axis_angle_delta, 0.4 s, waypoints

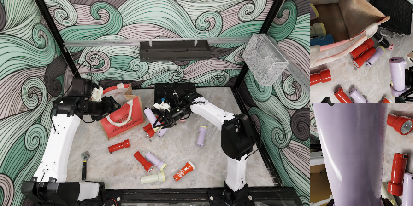R 274 30 205, -36 85 -38, 35 -25 -90, 45. L 299 225 309, 52 -41 -75, 12 -84 53, 65. Camera -161 25 879, 66 2 -75, -1 -100 -3

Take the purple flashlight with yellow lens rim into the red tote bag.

right position: 0.7 2.1 2.1; rotation: 0.97 -0.13 0.18 12.4; gripper: 1.8
left position: -3.5 -6.2 -0.7; rotation: -0.92 -0.36 -0.17 16.0; gripper: 6.6
